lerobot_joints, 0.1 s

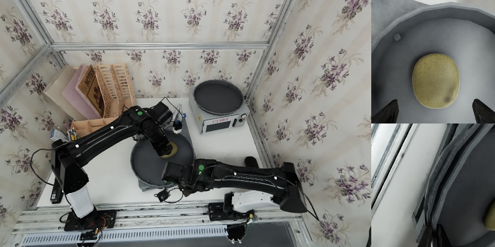R joints 73 67 55 -60 15 -50, 103 -83 144, 35 21 -91, 77 49 41, 5. L joints -49 106 102 -69 5 14, 255 -16 183, 12 -26 -96, -90 -44 1, 86. Camera -151 -71 844, 62 -6 -78, -7 -100 2
{"right_j1.pos": 73.5, "right_j2.pos": 67.4, "right_j3.pos": 54.9, "right_j4.pos": -60.1, "right_j5.pos": 15.3, "right_j6.pos": -49.5, "right_grip.pos": 5, "left_j1.pos": -49.4, "left_j2.pos": 106.2, "left_j3.pos": 101.6, "left_j4.pos": -69.3, "left_j5.pos": 5.5, "left_j6.pos": 14.2, "left_grip.pos": 99}

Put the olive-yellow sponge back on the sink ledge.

{"right_j1.pos": 73.5, "right_j2.pos": 67.4, "right_j3.pos": 54.9, "right_j4.pos": -60.1, "right_j5.pos": 15.3, "right_j6.pos": -49.5, "right_grip.pos": 0, "left_j1.pos": -50.1, "left_j2.pos": 107.8, "left_j3.pos": 98.0, "left_j4.pos": -65.0, "left_j5.pos": 4.4, "left_j6.pos": 11.7, "left_grip.pos": 100}
